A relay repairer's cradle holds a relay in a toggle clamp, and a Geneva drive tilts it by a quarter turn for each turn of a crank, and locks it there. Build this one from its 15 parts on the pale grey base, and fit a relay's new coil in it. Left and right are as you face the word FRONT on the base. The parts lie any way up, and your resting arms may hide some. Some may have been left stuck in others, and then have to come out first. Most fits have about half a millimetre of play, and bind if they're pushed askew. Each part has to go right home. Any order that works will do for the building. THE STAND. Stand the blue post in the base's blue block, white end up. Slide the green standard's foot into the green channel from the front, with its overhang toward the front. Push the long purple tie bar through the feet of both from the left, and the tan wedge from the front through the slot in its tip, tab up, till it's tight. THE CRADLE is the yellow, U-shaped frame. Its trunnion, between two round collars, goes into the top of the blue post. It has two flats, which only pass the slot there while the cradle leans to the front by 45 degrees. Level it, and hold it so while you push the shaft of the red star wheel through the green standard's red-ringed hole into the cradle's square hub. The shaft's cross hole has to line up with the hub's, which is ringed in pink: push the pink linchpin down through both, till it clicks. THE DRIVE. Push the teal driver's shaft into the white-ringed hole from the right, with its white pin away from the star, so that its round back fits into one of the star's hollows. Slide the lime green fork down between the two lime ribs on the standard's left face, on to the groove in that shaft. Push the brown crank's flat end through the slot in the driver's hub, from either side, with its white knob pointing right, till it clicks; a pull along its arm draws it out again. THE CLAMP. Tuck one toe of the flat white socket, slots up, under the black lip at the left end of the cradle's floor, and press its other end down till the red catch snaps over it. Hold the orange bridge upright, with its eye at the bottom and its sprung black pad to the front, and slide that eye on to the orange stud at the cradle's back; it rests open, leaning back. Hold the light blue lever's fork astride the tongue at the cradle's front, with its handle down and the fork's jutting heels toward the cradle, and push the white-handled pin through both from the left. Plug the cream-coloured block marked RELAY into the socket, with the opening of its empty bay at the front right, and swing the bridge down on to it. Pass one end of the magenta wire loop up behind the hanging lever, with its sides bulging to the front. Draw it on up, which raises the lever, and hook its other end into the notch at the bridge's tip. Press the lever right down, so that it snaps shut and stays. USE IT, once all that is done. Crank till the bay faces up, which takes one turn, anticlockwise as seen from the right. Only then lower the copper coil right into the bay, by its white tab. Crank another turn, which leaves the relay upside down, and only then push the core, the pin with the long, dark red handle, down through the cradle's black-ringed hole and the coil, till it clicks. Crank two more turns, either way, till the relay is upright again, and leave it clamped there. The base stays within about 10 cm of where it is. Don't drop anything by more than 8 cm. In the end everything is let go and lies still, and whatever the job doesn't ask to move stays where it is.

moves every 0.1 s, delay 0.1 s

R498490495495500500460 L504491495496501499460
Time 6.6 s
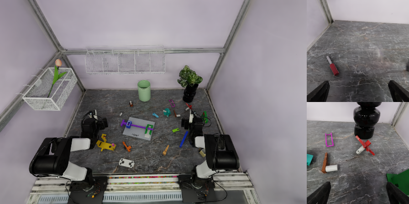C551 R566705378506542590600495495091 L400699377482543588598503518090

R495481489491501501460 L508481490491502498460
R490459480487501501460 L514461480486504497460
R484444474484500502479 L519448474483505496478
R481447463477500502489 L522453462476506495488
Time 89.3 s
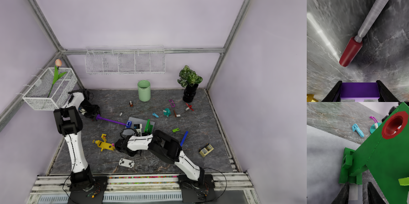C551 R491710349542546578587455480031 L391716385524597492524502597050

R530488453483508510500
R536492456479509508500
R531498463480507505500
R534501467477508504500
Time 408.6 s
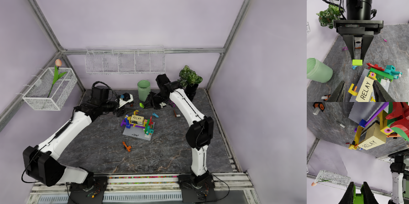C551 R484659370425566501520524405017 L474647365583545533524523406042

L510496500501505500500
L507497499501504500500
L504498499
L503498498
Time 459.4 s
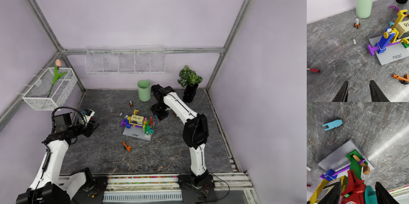C551 R506687366482598502562513423056 L413675354541562567585499448031

R535511529526479491500
R535510530526479491500
R523502527522484494500
R523501528522484494500
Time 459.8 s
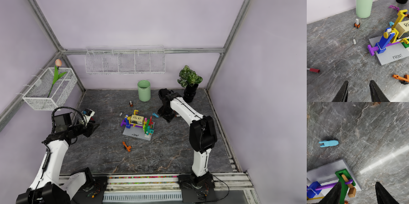C551 R519695369489598515577517438056 L413675354541562567585499448031

R524503529523483494500
R520501522519487495500
R524501525520486494500
R524500529523484493500
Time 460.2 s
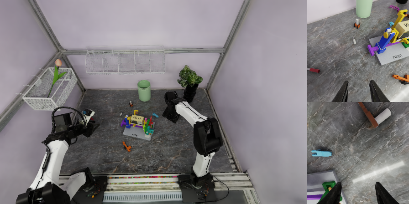C551 R528700373492597525586519452056 L413675354541562567585499448031

R529505528525481492500
R532505530526481491500
R528501532528480491500
R523497534528479491500
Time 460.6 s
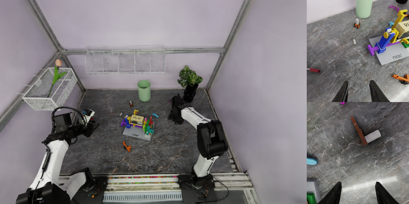C551 R539707375495593536593518469056 L413675354541562567585499448031

R512490531524484493500
R508488531525483494500
R506488529525483495500
R505490523521485496500
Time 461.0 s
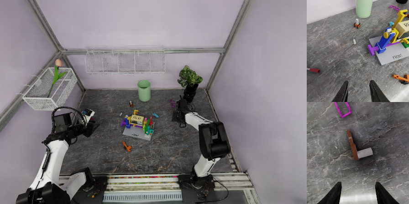C551 R545711379495587549598513487056 L413675354541562567585499448031

R504489523521486496500
R500486523521486497500
R499489520519487497500
R499489518518489498500
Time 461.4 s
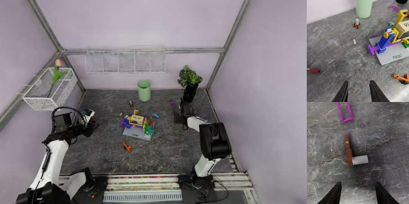C551 R549714382493582558600508500056 L413675354541562567585499448031

R498489518516490498500
R496492515515491498500
R496494514513491498500
R496496511511493498500
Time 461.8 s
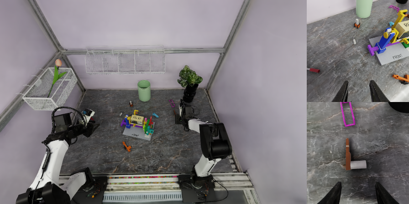C551 R550715384491576564600504508056 L413675354541562567585499448031

R497495511509495500500
R496494509508496501500
R496494508507497501500
R496495507506498502500
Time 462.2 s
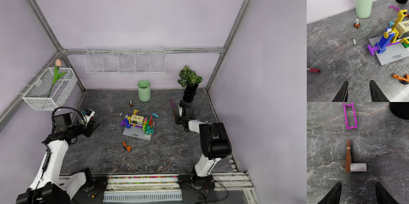C551 R550715385491574567599501512056 L413675354541562567585499448031

R496496506505498502500
R496496506504499502500
R497496505503499501500
R498497503
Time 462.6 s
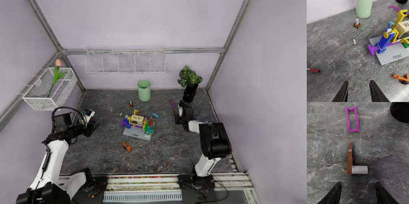C551 R550714386489572569599502514056 L413675354541562567585499448031

R499498502
hold
hold
hold
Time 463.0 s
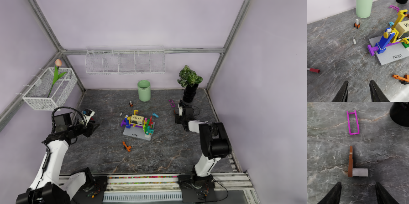C551 R549713387488571570599502514056 L413675354541562567585499448031

R497504506500500501500
R495506511500500502500
R494507515
R495498516503500502500
R496493517504501502500
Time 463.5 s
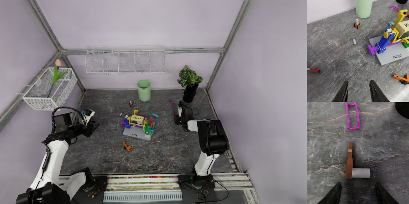C551 R549718387488573567599503515056 L413675354541562567585499448031

R497494515504501502500
R497497515503501502500
R497498512503501502500
R498498511502501502500
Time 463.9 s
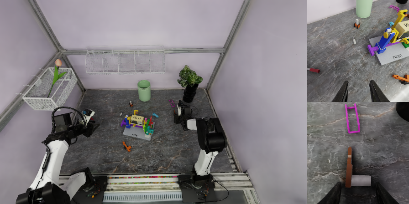C551 R549719390488572568599503515056 L413675354541562567585499448031

R499498511
R499498511502502501500
R499498509
R499498506
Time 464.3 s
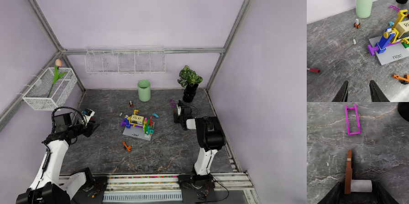C551 R548720392487571569599503515056 L413675354541562567585499448031

R500498504
R500498504
R500498504
R500498503
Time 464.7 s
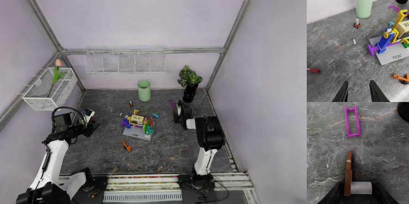C551 R548720392487571570599503515056 L413675354541562567585499448031

R500498502
hold
hold
hold
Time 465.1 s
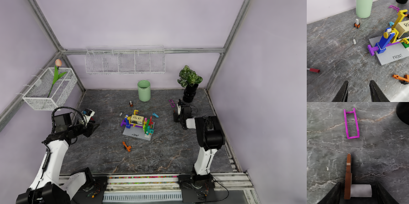C551 R548720393487570570599504514056 L413675354541562567585499448031

hold
hold
hold
R499500499500499500460
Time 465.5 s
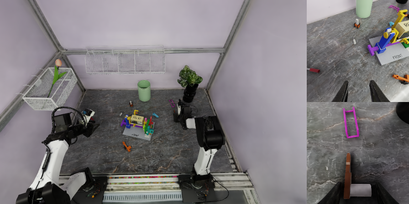C551 R548720393488571570599504513056 L413675354541562567585499448031

R500499500500499500460
R500499500500500500463
R500499500500500500465
R500499500500499500465
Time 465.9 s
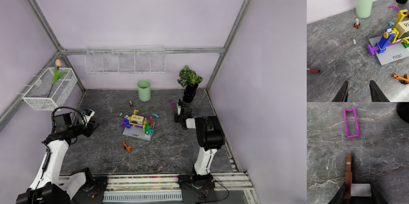C551 R548720393488571569599504513037 L413675354541562567585499448031

R500499500500500500465
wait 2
R500491500
R500483499499500500490
R500475500
R500468501502500501490
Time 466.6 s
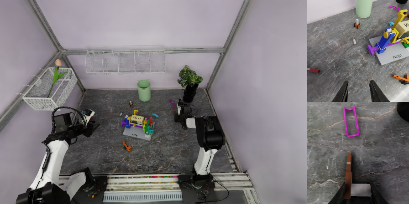C551 R548719393488572568599504513037 L413675354541562567585499448031

R500473501
R500484499
R501493498
R501495499
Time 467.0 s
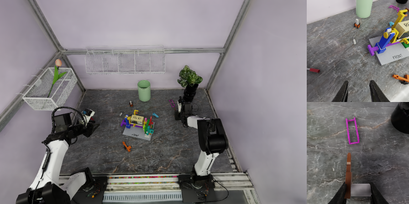C551 R548713393488571569599504513037 L413675354541562567585499448031

R501494500
R501493501
R501494501
R501496501
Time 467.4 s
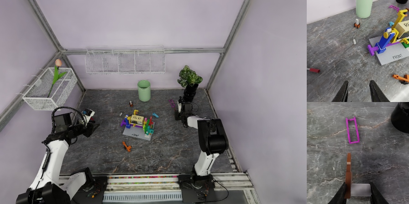C551 R548712393488571569599504513037 L413675354541562567585499448031

hold
hold
hold
R498489494497501499490
R496478488494503499490
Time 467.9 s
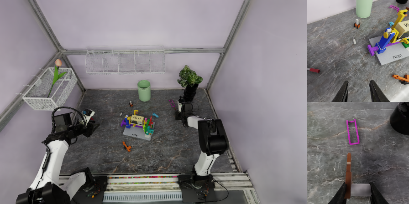C551 R548712393488571569599504513037 L413675354541562567585499448031

R488462476490505499490
R479452468488507499490
R472457454483509499490
R472469445478511499490
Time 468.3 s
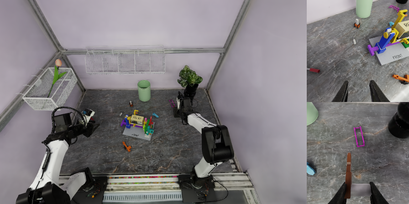C551 R543696388488573567599505511037 L413675354541562567585499448031

R477485443476512498490
R483495446476512497490
R488498449478512497490
R495500462483510497490
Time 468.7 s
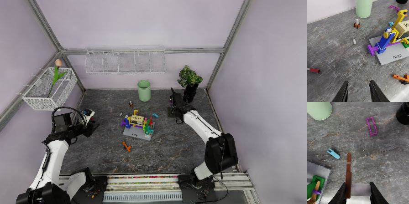C551 R531686375491583555600508505037 L413675354541562567585499448031

R493496464485510497490
R490493463486510497490
R483489460485509497490
R489494468488508497490
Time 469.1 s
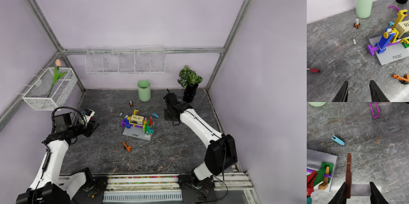C551 R525682365493589545600509497037 L413675354541562567585499448031

R491498467486509496490
R490502465484509495490
R482499461483509495490
R489503470486507495490
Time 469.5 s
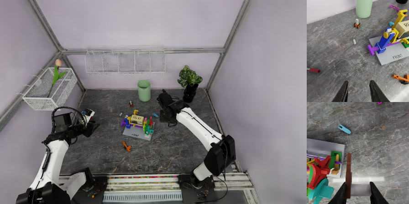C551 R518676356494593537599510492037 L413675354541562567585499448031

R490505468485508495490
R489505465483509495490
R480502460482508496490
R483503465484506496490
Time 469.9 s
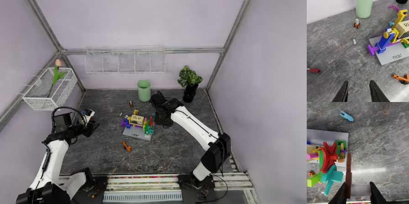C551 R512673348495596527599509486037 L413675354541562567585499448031

R486507464483507496490
R488509466484508495490
R485509467484507495490
R487509470486506495490
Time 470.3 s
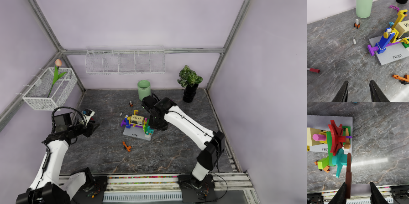C551 R504672339495598517598508480037 L413675354541562567585499448031

R492508475488505495490
R495511480490504494490
R497514484491503494490
R497516487492503494490
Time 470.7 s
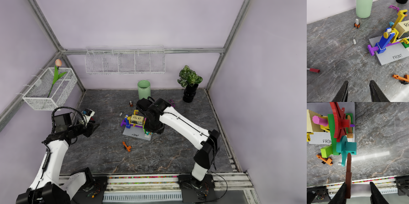C551 R500672334494599510597508476037 L413675354541562567585499448031

R498516488493502495490
R498517489494502495490
R499518489494501494490
R499519489494501494490
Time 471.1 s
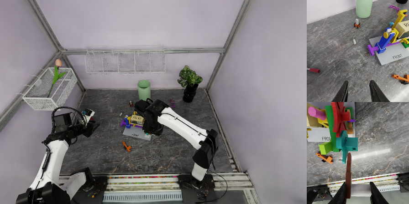C551 R498673332495600508596507474037 L413675354541562567585499448031

R500517491494501494490
R501516493495501494490
R502515494495500494490
R502514495495500494490
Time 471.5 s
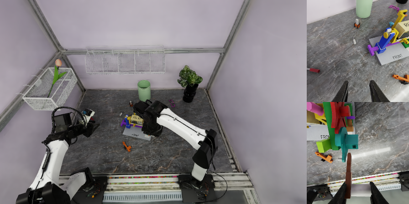C551 R497674330495600507596507474037 L413675354541562567585499448031

R503514494495500494490
R503514495495500494490
R503512495496500494490
R503507496498500496490
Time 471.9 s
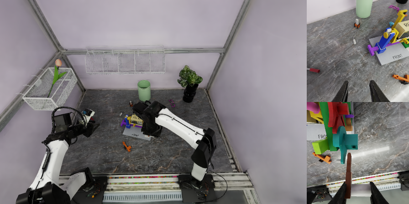C551 R497676330497600504596504473037 L413675354541562567585499448031

R503503497
R504500498
R503499499
R503499500
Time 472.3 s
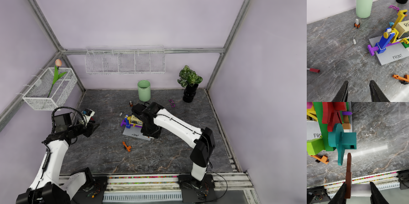C551 R497678329499600503596502473037 L413675354541562567585499448031

R502499500
R501499501
hold
R501498501
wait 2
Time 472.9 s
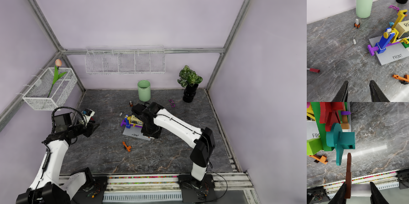C551 R498678329500600502596501473037 L413675354541562567585499448031

hold
hold
R501500503 L502499498497503495500
R502501505499500500490 L504497496494507490500
R502501507 L504496496492509487500
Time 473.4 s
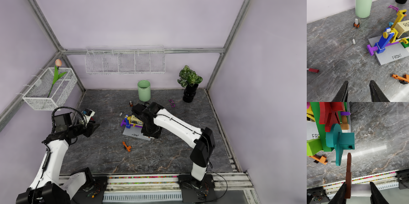C551 R498678329500600503596501473037 L414675354543562565585497447031

R502502507 L505494496493510486500
R501502507 L506496495493510486500
R500503507 L506498496494510486500
R499503506 L505498496496507490500
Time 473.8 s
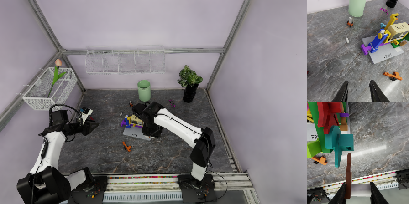C551 R498678330500600503596500473037 L413675355555561557580481443031

R498503506 L505497495498505493500
R498503505 L506495495500504496500
R498503505 L504494497501502497500
R498503505 L503495498
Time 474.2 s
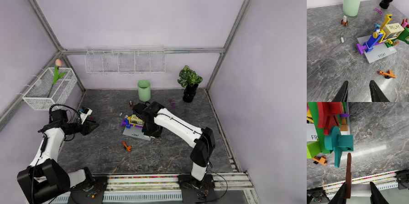C551 R499678330500600503596500473037 L413676354560560553576475441031

R498503505 L502495499
R498503505 L501496499
R497501503 L501497499
R497499502 L501498499
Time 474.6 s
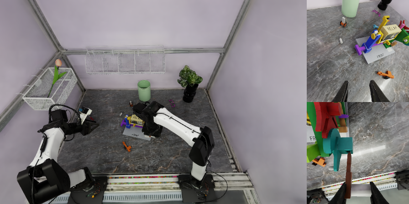C551 R499679331501600502596499473037 L414675354562558553576474440031

R497498501
R497499500
R498500500
hold
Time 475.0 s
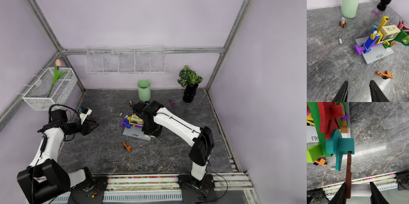C551 R498679331501600502596500474037 L414675353562558552575473440031

hold
hold
hold
hold
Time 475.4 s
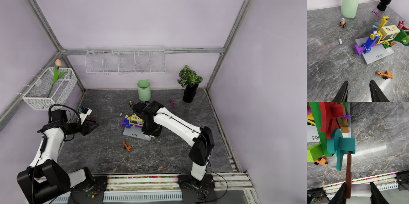C551 R498679331500600502596501474037 L414675353562558553575474440031

hold
R500501501501500500490
R499502502503500500490
R500503502503501500490
R501504502503501499490
R504505502503501498490
R505504502503501498490
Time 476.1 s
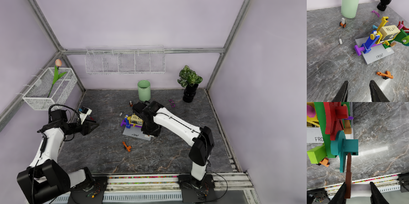C551 R497679332499600503596502474037 L414675353562558553575474440031

R506504500503502497490
R506502500502501498490
R506502501502501498490
R506502501502501498490
R505502500502501498490
R505502500502501498490
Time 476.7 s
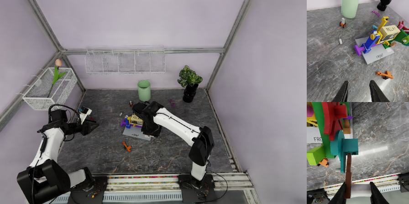C551 R497680332499600503596502474037 L414675353562558553575474440031

R505502500502501498490
R505501501502501497490
R505501502502501497490
R504500502502501497490
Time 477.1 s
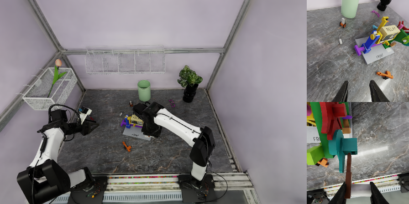C551 R497680332499600503596502473037 L414675353562558553575474440031

R504500502
R503500502
R502500502
R502500502
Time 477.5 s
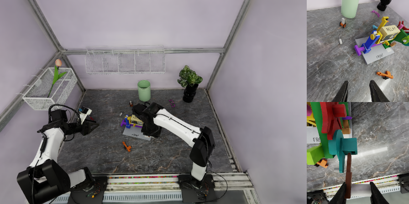C551 R498680332500600505596501473037 L414675353562558553575474440031

R502500502
R502500502
R502500502
R502500502
R502500502
R502500502
R502500501
R501500501
R500499501501499501490
R498498499501498503490
R498498498501497504490
R498497497501497504490
R500496497500498504490
R501495496498498504490
R501492494497498505490
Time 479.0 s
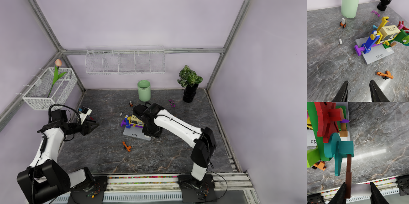C551 R499681332502600507596500474037 L414675353562558553575474440031

R503491492497498504490
R503491491497499504490
R502492493497499504490
R502493495497499505490
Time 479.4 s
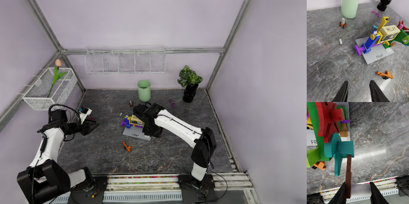C551 R499681332502600508597500475037 L414675353562558553575474440031

R501494497498499505490
R499495498498499505490
R499495498498500505490
R499495498498500505490
